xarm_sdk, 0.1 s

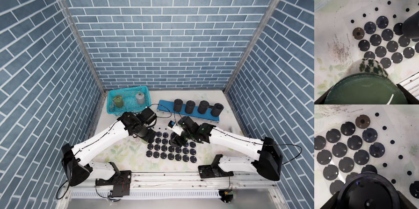R 188 -84 121, 30 42 -86, 80 -59 -1, 69. L 181 100 201, 25 -17 -95, -58 -82 -1, 78. Camera -154 53 883, 63 -3 -78, -6 -100 -1
right.set_servo_cartesian([187.7, -84.1, 120.9, -179.4, -31.0, 53.3])
right.set_gripper_position(658)
left.set_servo_cartesian([180.7, 99.5, 201.4, -179.5, -17.8, -35.4])
left.set_gripper_position(735)

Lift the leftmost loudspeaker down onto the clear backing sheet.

right.set_servo_cartesian([193.2, -78.9, 125.2, -179.8, -36.0, 52.0])
right.set_gripper_position(546)
left.set_servo_cartesian([180.6, 99.5, 201.2, -179.4, -17.8, -35.4])
left.set_gripper_position(628)
